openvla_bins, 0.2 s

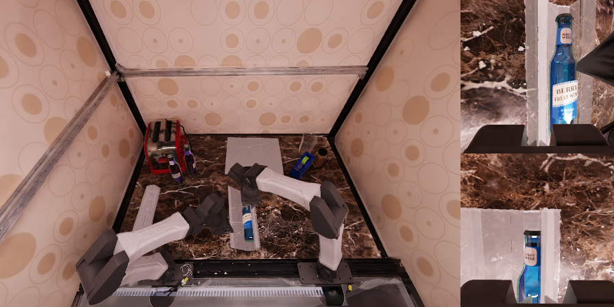R 85 236 854, 3 47 88, 100 -7 1, 15. L 4 318 793, 54 30 78, 82 -40 -41, 3. Camera 876, 0 -64 -77

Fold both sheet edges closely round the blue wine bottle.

125 128 128 128 128 129 109 128 128 128 128 128 128 0
